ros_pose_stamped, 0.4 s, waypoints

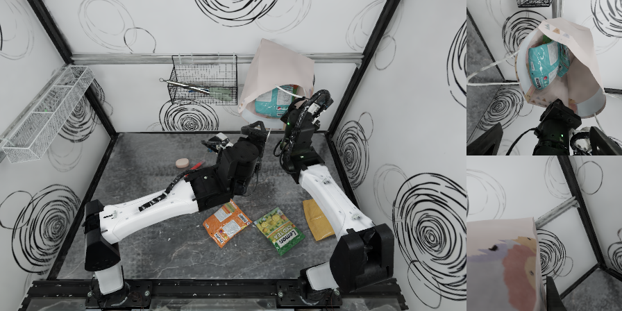R 454 -293 421, 91 -40 5, -33 -82 -47, 5. L 326 -132 407, 93 -35 -12, 11 -5 99, 88. Camera -128 -61 879, 64 0 -77, -1 -100 0
right_pose: {position: {x: 0.4535, y: -0.2933, z: 0.4211}, orientation: {x: -0.620, y: 0.298, z: -0.725, w: 0.026}}
right_gripper: {position: 0.0045}
left_pose: {position: {x: 0.3256, y: -0.1320, z: 0.4073}, orientation: {x: 0.618, y: 0.422, z: 0.380, w: 0.544}}
left_gripper: {position: 0.0878}

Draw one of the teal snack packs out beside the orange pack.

right_pose: {position: {x: 0.4417, y: -0.2914, z: 0.4190}, orientation: {x: -0.606, y: 0.314, z: -0.728, w: 0.057}}
right_gripper: {position: 0.0015}
left_pose: {position: {x: 0.3616, y: -0.1380, z: 0.4024}, orientation: {x: 0.616, y: 0.422, z: 0.381, w: 0.544}}
left_gripper: {position: 0.0876}
